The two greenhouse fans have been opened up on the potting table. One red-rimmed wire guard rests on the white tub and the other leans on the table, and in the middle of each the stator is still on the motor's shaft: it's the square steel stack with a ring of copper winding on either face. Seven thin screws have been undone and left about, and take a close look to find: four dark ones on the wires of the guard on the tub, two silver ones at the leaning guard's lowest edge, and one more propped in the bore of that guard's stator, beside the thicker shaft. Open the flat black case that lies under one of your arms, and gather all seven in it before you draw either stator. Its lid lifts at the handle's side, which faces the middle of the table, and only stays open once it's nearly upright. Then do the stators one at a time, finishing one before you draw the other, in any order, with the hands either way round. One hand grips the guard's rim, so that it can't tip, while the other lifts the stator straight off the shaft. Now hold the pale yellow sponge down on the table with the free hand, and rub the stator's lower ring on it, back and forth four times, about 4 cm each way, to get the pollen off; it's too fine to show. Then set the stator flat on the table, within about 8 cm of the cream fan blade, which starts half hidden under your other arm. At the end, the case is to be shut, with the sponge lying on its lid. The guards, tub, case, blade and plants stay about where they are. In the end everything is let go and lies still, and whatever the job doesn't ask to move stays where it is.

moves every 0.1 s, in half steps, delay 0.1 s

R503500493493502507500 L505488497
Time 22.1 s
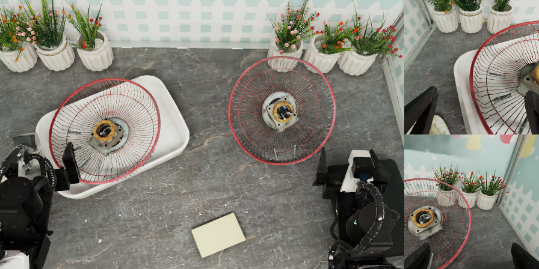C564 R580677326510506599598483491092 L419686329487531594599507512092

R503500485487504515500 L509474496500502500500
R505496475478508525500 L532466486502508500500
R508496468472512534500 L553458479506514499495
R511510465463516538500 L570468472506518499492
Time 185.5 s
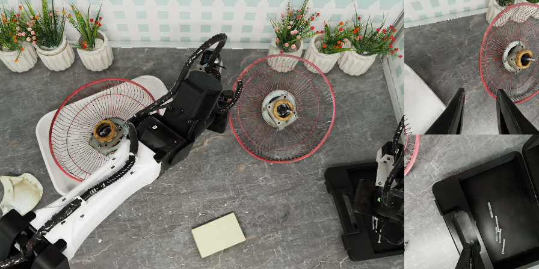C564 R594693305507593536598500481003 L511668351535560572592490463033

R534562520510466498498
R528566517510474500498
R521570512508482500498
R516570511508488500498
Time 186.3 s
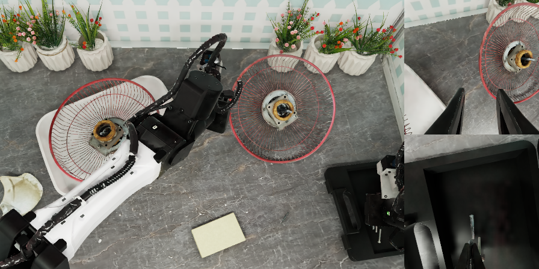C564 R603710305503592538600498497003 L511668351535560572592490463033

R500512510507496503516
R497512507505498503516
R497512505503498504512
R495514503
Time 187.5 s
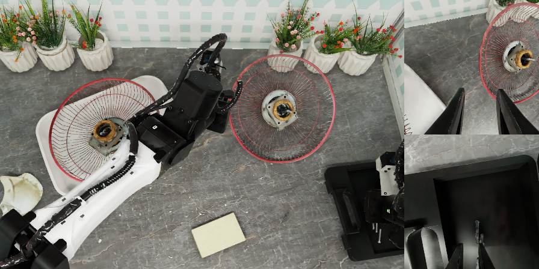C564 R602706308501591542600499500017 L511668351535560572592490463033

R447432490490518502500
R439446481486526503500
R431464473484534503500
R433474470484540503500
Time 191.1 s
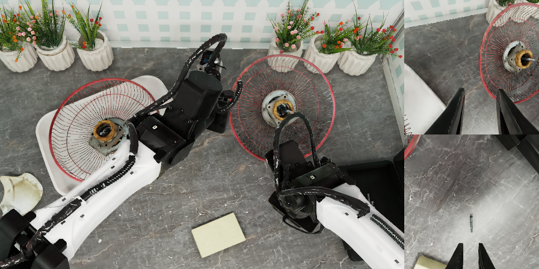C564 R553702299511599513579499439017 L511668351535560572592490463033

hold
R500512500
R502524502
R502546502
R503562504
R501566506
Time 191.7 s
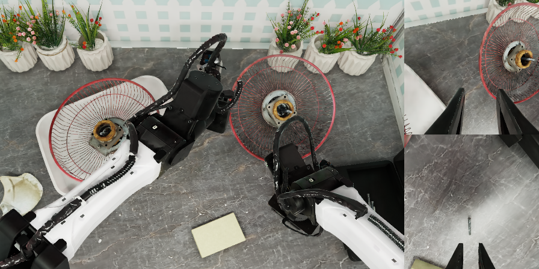C564 R554705298511599512579499439017 L511668351535560572592490463033

R500562510
R497546515
R497538515505500503500
R496524513
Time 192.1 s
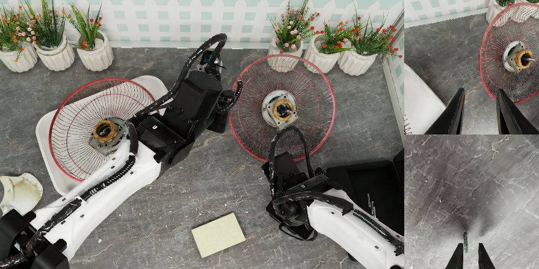C564 R554714298512599511579498439017 L511668351535560572592490463033

R500516510
R501510506
R503508504
R502508502
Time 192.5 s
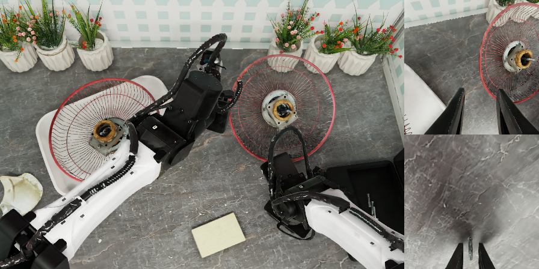C564 R553715299511599513579499439017 L511668351535560572592490463033

R504508499
R502508500
R502506500
hold
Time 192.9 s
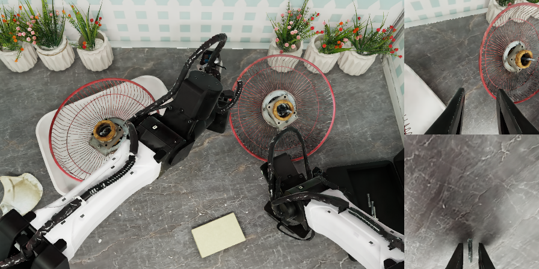C564 R554716299511599513579499439017 L511668351535560572592490463033

hold
R500502500500500500483
R500500500500502500483
R500500500500502500495
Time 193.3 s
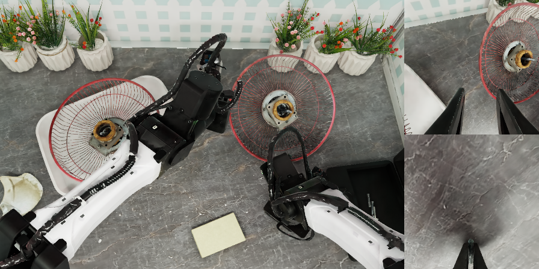C564 R553716299511598513580499439005 L511668351535560572592490463033

R500500498
R502500498
R502500500
R502488498
R502474498
R502452498
R500428500
R497418507
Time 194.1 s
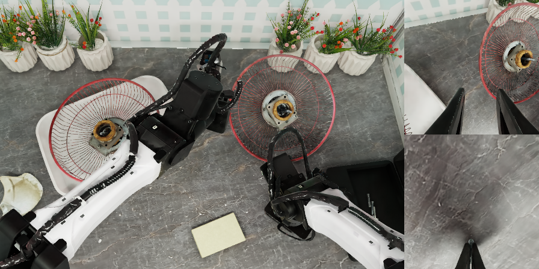C564 R554715298512599511580497439003 L511668351535560572592490463033

R498422509507500503498
R500448500
R503468495
R502476498
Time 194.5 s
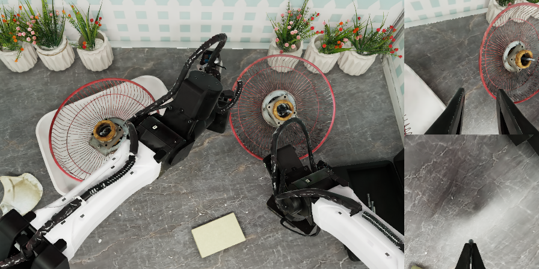C564 R554707299511599512579498439003 L511668351535560572592490463033

R499476504
R497476507
R498476509
R496478509505500503498
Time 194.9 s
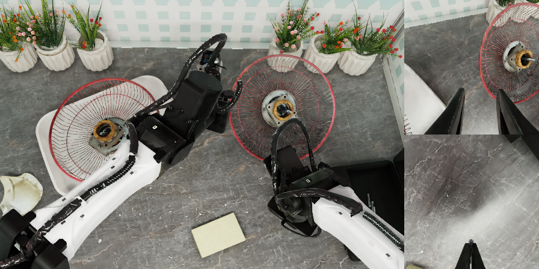C564 R554706298512599511579497439003 L511668351535560572592490463033

R497484507
R499494504
hold
hold
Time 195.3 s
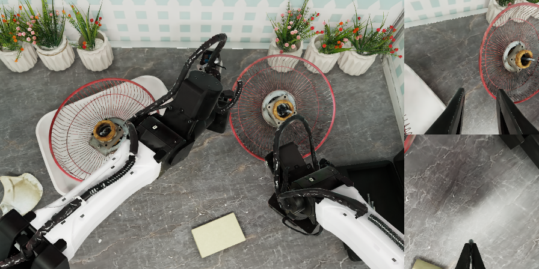C564 R554704299511599513579499439003 L511668351535560572592490463033

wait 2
R500488502 L506504511
R502474502 L514508522
R522464510504492499498 L521520533
R540460517507484496498 L524534540
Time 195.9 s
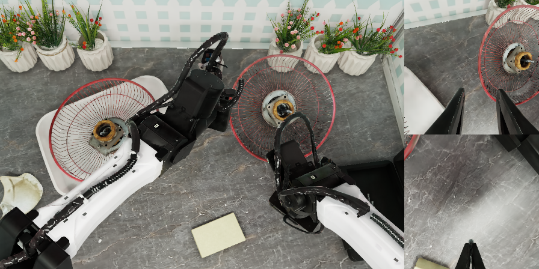C564 R554702300511598514579500439003 L512668353535560572592490463033

R558468523509476494498 L520548537
R565478528511470492498 L518550537
R566486534511466492498 L512540532
R567492538513464491498 L512528532
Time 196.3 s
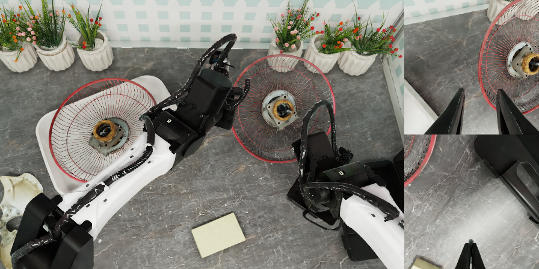C564 R563696303511598519583502444003 L515677357534562570593491464033

R565496538513462491498 L511508524503502495500
R562500537513460491498 L510496518505502495500
R558500537513458493498 L507488515505502495500
R557498540515458493498 L507490513
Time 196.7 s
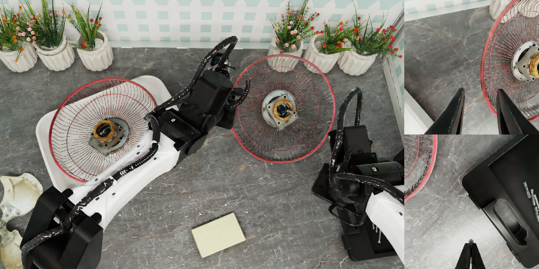C564 R576695309512596525590501456003 L516681360534563570593490464033

R555498542515458495498 L506490511
R556498544517458495498 L504492511
R556504544517458495498 L504494509
R554512544515458495498 L501500506
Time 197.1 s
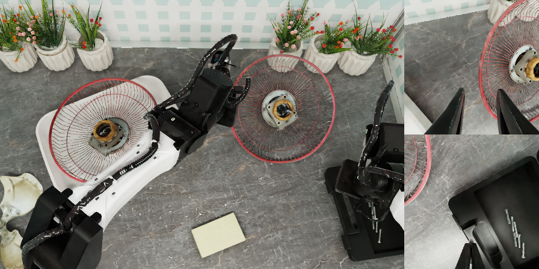C564 R587693314510594532595500469003 L516679361535561571593489464033

R549532539513462495498 L500504502
R541550533509466496498
R529564525508472498498
R522568518508478498498
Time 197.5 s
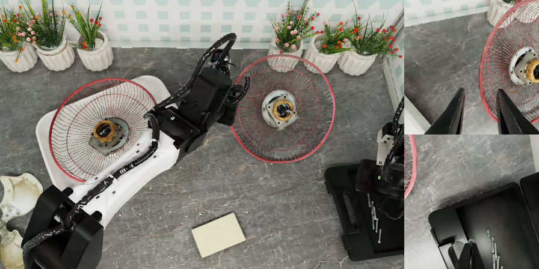C564 R597696317508592538598499482003 L516679361536560571592489463033

R517572515508484500498
R514572511508488500498
R511566512508492500498
R509558513508492500498
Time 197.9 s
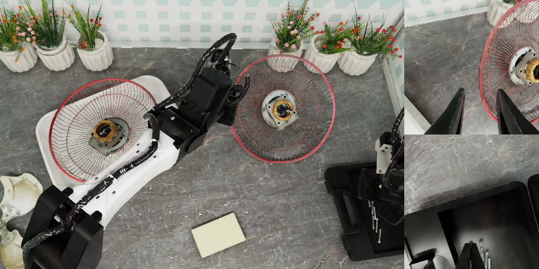C564 R601706317507592538599498487003 L516679361536560571592489463033

R503536516508494500498
R499522515509494502498
R494514513507494503516
R493514507505496503516
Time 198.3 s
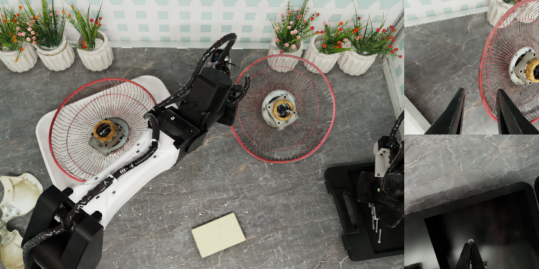C564 R603710318507591540599498488004 L516679361536560571592489463033

R493516504503496504512
R493518504
R494516501
R496510501
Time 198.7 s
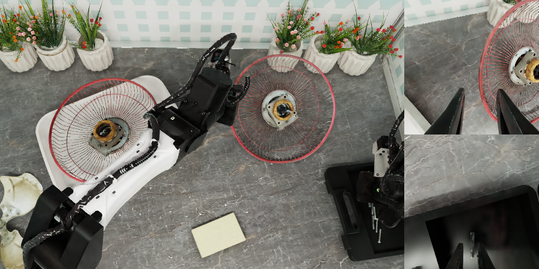C564 R602712318506591541599499489017 L516679361536560571592489463033

R495488503
R491470506
R483446507
R480422512
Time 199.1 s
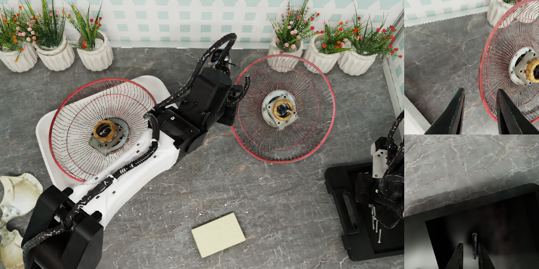C564 R602712318504591540599500490017 L516679361536560571592489463033

R469404520506498499500
R465404519508496498500
R456418517508494498508
R451428518510490498508
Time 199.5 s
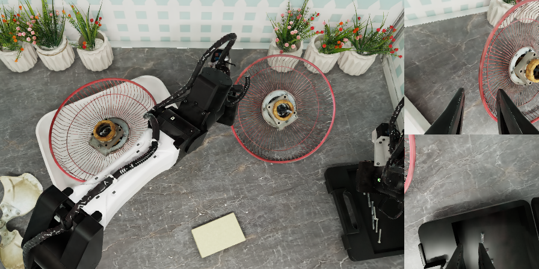C564 R598701322503589545600500493019 L516679361536560571592489463033

R444438527516484499512
R442440536524480497508
R440444547530474498513
R434444556538470497509
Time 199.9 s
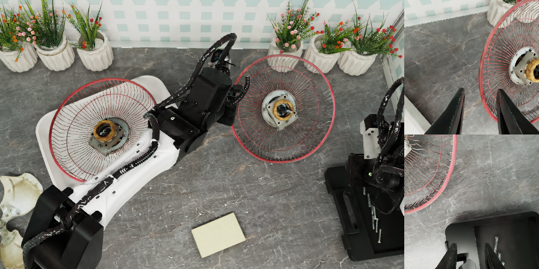C564 R589695326499587550600500502034 L516679361536560571592489463033

R432450558540466496513
R430454557542464498509
R430450559542464498514
R428448561544462497509
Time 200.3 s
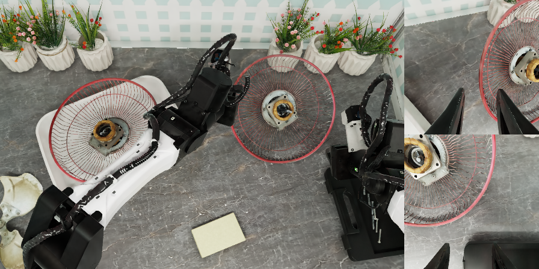C564 R580691333490578561598498518050 L516679361535561571592489463033

R425448564544462497513
R425456562544462497509
R424464560542462498513
R424466558540462498509
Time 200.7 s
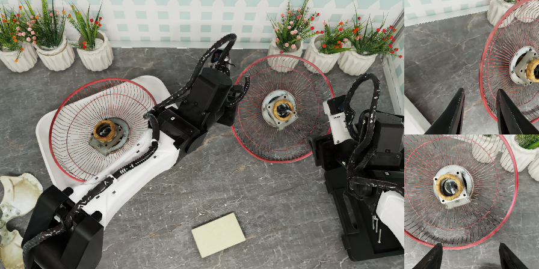C564 R570687341479566572593492535067 L516679361535561571592489463033

R427470561540464498512
R431474563536468499508
R447474549530476498500
R458478547526484499500
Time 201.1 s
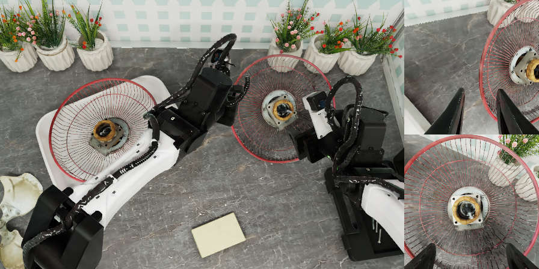C564 R561688348467556576586486548080 L516679361535561571592489463033

R467474547524488499500
R469478547521490502500
R471482540516492501500
R476478533515494501500
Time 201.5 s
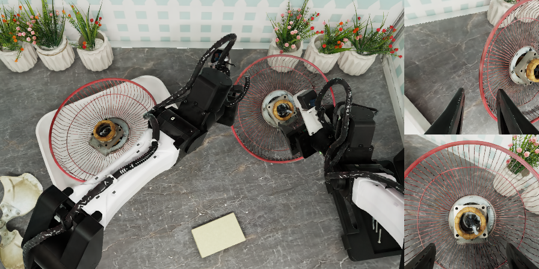C564 R557690353463552577584483552080 L516679361535561571592489463033

R479476529515496501500
R481478528513496502500
R483484526511496502500
R481488526510496500500
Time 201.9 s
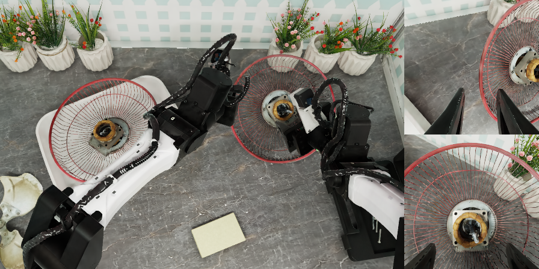C564 R556691355462550578583482552080 L516679361535561571592489463033

R481488526510498500500
R482484522510498500500
R486478521510498500500
R489474518508500500500
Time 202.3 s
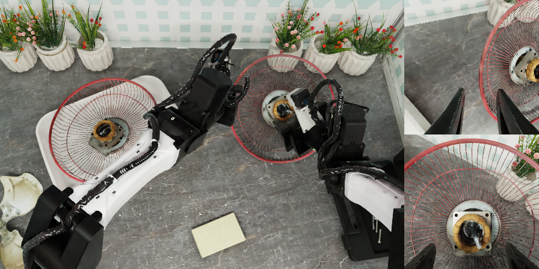C564 R555693357461550578583481553080 L516679361535561571592489463033

R489474518508500500500
R489476516508500500500
R489478514506500501500
R492482512506500501500
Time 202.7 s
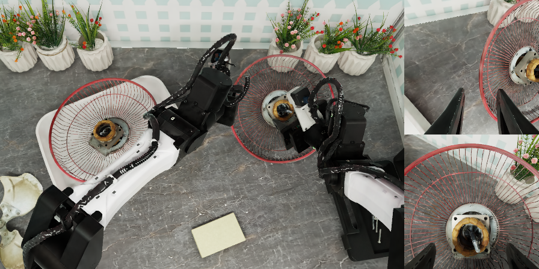C564 R555692358461548578582480553080 L516679361535561571592489463033

R496490509
R501498504
hold
hold
